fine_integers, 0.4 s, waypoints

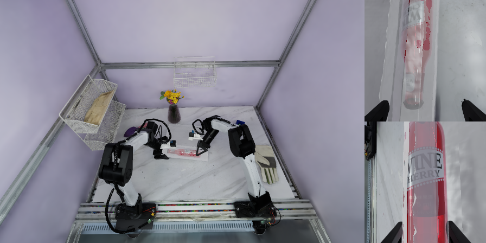R 315 -35 34, -52 58 -63, 73 -9 -68, 51. L 310 153 65, 4 -54 -84, -99 8 -10, 86. Camera -146 61 888, 65 0 -76, -2 -100 -1
31461,-3489,3361,-18382,-13104,1175,5132,31033,15336,6525,18138,-20334,6386,8590

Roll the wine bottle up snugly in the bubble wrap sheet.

31194,-3504,2979,-18214,-13576,1266,4125,31544,15486,6671,18270,-20529,6588,8578
